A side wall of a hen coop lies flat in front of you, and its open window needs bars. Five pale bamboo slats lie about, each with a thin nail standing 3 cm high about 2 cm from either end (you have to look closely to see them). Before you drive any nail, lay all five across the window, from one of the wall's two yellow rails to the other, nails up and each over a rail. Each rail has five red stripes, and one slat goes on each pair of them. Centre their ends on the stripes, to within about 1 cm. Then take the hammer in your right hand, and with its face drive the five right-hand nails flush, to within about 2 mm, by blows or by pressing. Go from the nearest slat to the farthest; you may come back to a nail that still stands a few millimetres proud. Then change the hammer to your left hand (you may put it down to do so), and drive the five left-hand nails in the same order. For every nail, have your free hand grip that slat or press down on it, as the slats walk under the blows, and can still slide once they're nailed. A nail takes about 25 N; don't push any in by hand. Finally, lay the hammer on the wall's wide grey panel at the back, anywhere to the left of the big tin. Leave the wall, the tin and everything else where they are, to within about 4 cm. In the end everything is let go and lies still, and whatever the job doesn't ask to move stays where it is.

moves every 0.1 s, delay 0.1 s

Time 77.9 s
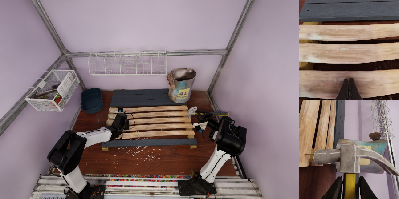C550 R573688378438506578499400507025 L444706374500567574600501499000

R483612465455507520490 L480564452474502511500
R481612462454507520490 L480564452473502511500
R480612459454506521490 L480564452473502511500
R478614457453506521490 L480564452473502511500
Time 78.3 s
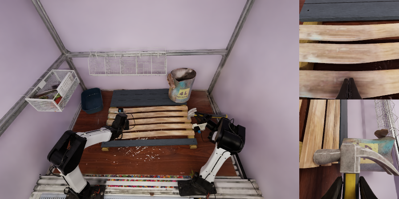C550 R573693379439508579501401511025 L444706374500567574600501499000

R475620451449506523490 L480564452473502511500
R472628445445507524490 L480564452473502511500
R472627445445507524490 L480564452473502511500
R472627445445507524490 L480564452473502511500
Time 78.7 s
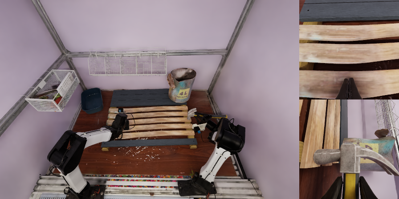C550 R573693378440508579501401511025 L444706374500567574600501499000

R473623448447506524490 L480564452473502511500
R475619450449506523490 L480564452473502511500
R480598462458504519490 L480564452473502511500
R486577474468503515490 L480564452473502511500
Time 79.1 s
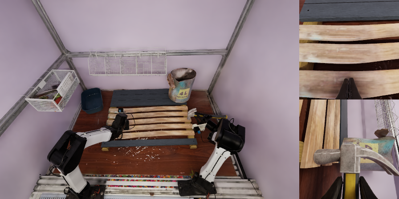C550 R573693378440507580501401510025 L444706374500567574600501499000

R490552483478501509490 L485546466481501508500
R495529491488499505490 L491528480489500505500
R496506494495498501490 L494508489495500502500
R497483497501496498490 L498489499501499500500
R497463497501497499490 L498481498
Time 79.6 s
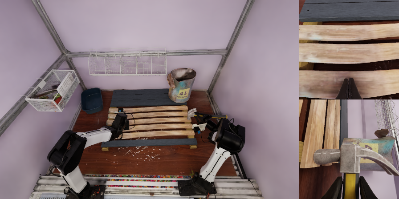C550 R573693378440508579501401511025 L444706374500567574600501499000

R497443498501497499490 L498472498
R497440502502496498490 L497464501
R497449505502496498490 L497461503
R497475514499495501490 L496471511
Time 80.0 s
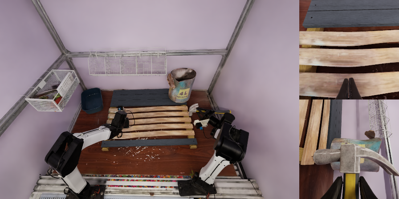C550 R573678379440507579498400507025 L445700376500566575600501500000

R495495520495494503490 L495484517
R494507527495493503490 L495501521497500502500
R496516531496493502490 L496517524496501502500
R497523524496494502490 L497530515494501503500
